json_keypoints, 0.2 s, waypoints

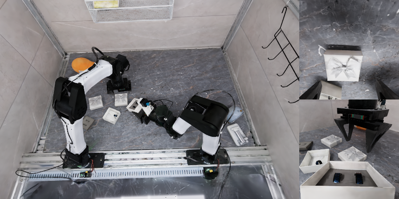R 248 33 78, 57 79 -22, 81 -58 0, 69. L 351 130 71, -2 -2 -100, 12 -99 1, 83. Camera -122 -36 829, 49 1 -87, -3 -100 -2
{"right": {"points": [179.7, -62.2, 104.8, 212.2, 58.6, 78.2, 284.1, 6.8, 78.4]}, "left": {"points": [353.3, 131.5, 190.8, 357.1, 78.3, 71.6, 344.6, 180.7, 70.2]}}

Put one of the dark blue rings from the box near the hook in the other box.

{"right": {"points": [180.4, -62.5, 105.0, 214.3, 57.3, 78.8, 282.9, 8.1, 78.5]}, "left": {"points": [339.5, 132.7, 256.0, 333.3, 66.2, 146.4, 280.8, 140.7, 142.1]}}
